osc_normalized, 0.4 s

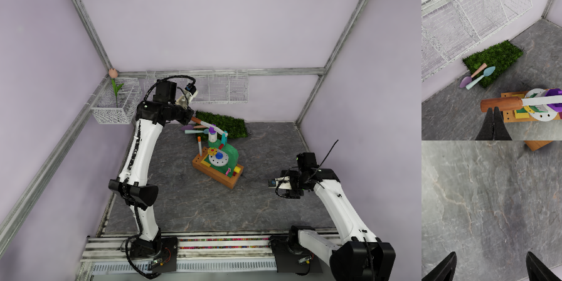R 221 -283 131, 30 18 -94, 95 -2 30, 76. L 447 139 387, 66 -41 -63, -61 -79 -12, 0. Camera -113 59 888, 63 -1 -78, -2 -100 0

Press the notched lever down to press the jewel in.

[0.000, 0.000, 0.000, 0.000, 0.000, 0.000, -0.66, 0.059, -0.037, -0.012, -0.002, -0.005, -0.002, 1.00]
